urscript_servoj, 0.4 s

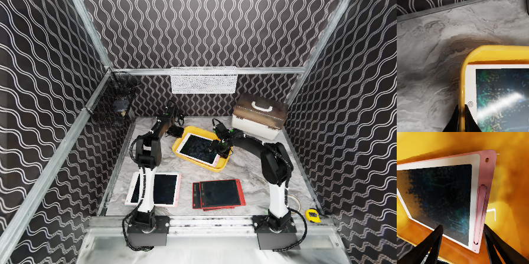R joints 32 117 90 -46 -7 59, 375 -45 68, 17 26 -95, -41 -86 -31, 71. L joints -9 135 117 -56 14 13, 510 184 66, 22 -27 -94, -44 -89 15, 9. Camera -133 59 897, 63 0 -77, 0 -100 -1
servoj([0.5563, 2.0445, 1.5706, -0.7969, -0.1283, 1.0255]) # right
rq_move(62) # right
servoj([-0.1645, 2.3555, 2.0412, -0.9743, 0.2433, 0.2355]) # left
rq_move(232) # left

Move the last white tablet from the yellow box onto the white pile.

servoj([0.4936, 1.8627, 1.3077, -0.3975, -0.3344, 1.0290]) # right
rq_move(63) # right
servoj([-0.1918, 2.3655, 2.0392, -1.0143, 0.3229, 0.2170]) # left
rq_move(255) # left
